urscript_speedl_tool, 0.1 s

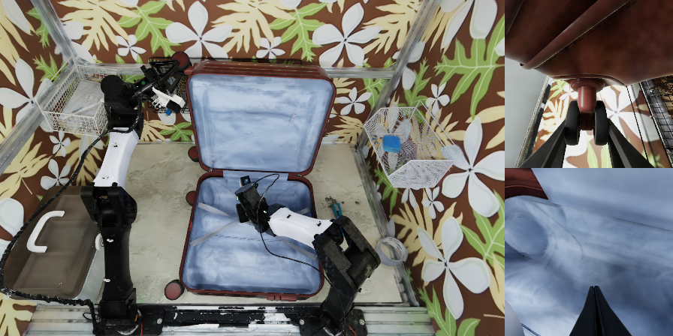R -12 817 470, -22 73 64, 95 2 31, 0. L -219 412 702, 81 -30 50, 1 86 50, 46. Camera 899, 1 79 62, 100 -1 0

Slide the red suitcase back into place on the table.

speedl(in_tool([0.009, 0.008, 0.002, -0.02, 0.03, 0.00]), a=5) # right
rq_move(255) # right
speedl(in_tool([0.000, 0.000, 0.000, 0.00, 0.00, 0.00]), a=5) # left
rq_move(147) # left
